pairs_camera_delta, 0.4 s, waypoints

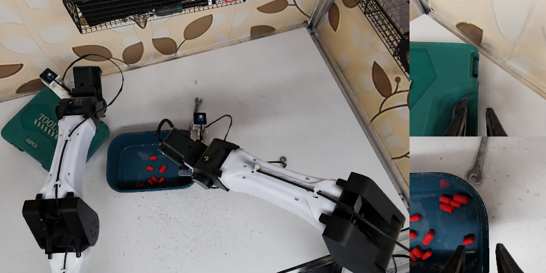R -22 58 734, -13 -2 99, 99 0 13, 36. L -387 -102 812, -64 -16 75, 54 -78 30, 26. Camera 768, 0 -37 -93

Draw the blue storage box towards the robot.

R: position x=+0 y=+0 z=+0 grip=-1 | L: position x=-2 y=+1 z=-10 rotation rx=+0.0 ry=+0.3 rz=+0.4 grip=-1
